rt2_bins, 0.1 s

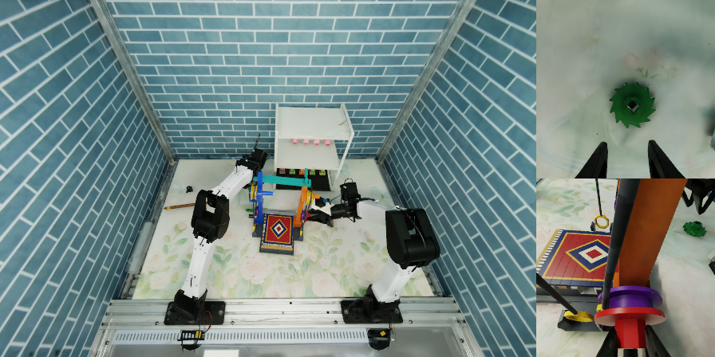R 337 -123 83, 11 88 -46, 99 -7 9, 24. L 520 131 72, 45 12 -89, 28 -96 1, 37. Camera -122 58 892, 63 -1 -78, -1 -100 0

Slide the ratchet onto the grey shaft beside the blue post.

0 128 128 128 128 128 128 255 128 128 128 128 128 128 152
